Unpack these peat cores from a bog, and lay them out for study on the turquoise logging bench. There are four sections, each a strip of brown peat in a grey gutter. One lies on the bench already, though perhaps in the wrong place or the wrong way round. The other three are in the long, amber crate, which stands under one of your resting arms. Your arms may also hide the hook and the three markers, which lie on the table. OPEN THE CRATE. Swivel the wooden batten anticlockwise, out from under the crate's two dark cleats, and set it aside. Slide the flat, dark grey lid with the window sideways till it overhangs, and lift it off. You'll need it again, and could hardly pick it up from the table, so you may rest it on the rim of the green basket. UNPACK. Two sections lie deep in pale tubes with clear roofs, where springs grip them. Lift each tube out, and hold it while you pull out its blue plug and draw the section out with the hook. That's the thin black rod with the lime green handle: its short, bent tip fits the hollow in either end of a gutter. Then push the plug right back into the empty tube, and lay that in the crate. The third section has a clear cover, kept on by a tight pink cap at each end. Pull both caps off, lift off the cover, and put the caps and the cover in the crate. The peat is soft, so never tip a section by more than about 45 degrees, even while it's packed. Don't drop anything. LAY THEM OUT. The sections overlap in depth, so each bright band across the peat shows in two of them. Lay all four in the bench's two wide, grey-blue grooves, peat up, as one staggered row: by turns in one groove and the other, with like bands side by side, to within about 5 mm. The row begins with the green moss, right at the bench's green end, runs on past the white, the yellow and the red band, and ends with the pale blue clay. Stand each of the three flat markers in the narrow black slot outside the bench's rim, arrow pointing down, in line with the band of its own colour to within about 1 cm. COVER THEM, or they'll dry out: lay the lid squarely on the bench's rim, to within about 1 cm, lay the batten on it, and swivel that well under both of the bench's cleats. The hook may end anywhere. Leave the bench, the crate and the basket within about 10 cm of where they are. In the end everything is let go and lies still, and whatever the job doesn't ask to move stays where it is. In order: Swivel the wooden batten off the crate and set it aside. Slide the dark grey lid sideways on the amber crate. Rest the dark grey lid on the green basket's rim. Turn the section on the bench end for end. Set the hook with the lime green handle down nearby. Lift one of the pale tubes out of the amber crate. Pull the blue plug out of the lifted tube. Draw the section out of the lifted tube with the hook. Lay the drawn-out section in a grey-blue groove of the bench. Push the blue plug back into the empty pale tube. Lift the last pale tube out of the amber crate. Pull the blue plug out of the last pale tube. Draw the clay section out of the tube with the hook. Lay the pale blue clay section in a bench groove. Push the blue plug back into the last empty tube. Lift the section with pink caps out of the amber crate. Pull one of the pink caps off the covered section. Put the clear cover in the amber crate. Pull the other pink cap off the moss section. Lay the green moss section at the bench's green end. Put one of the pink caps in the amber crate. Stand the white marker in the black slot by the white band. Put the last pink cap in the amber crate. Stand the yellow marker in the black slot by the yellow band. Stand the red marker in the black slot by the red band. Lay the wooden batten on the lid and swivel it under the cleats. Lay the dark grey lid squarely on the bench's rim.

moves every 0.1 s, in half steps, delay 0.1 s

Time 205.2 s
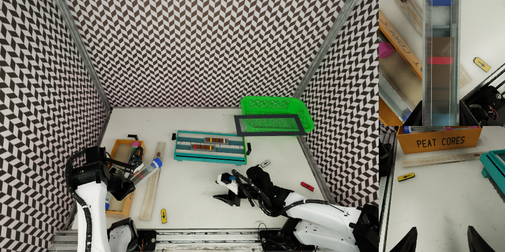C550 R528692326414546523525498597056 L447677323525593528572502430037

R502506499 L583462532510542494490
L582474538510542494490
L580480543512542494490
L579486547516542493490
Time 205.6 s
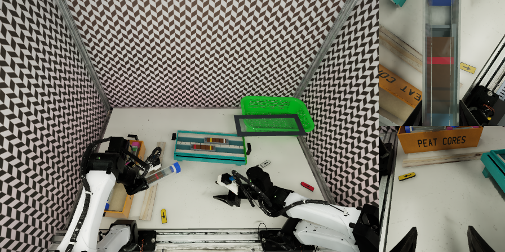C550 R528692325414546522524498597056 L460677325533593515549496413037

L579492547518544492490
L577500547519546490490
L577508547519548490490
L576520542517552490490
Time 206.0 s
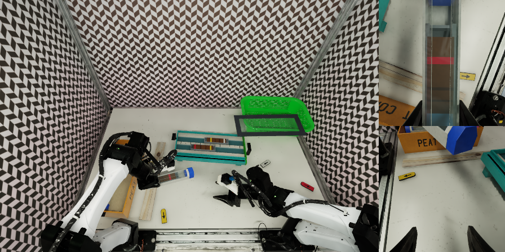C550 R528693325414546522524498597056 L471681329535593506528496404037

L575528538515554487490
L566534532513554487490
L558532526511550486490
L551524520512544484490
